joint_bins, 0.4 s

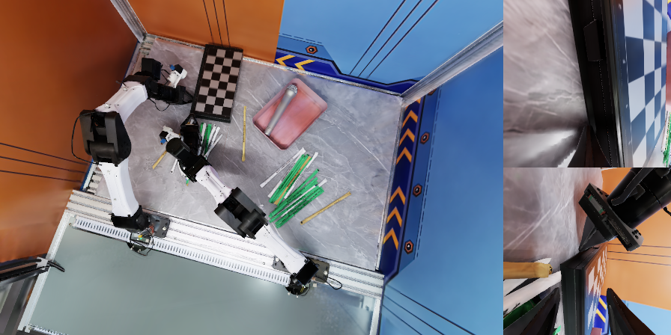R joints 61 157 118 15 42 -70, 424 230 48, 92 28 -29, 29 2 96, 53. L joints 9 140 105 -39 43 1, 524 273 14, 30 -63 -71, -8 -76 64, 0. Camera 164 -76 900, 16 4 -99, 25 -97 0

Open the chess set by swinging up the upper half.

128 128 128 128 128 128 147 128 116 115 139 126 119 0
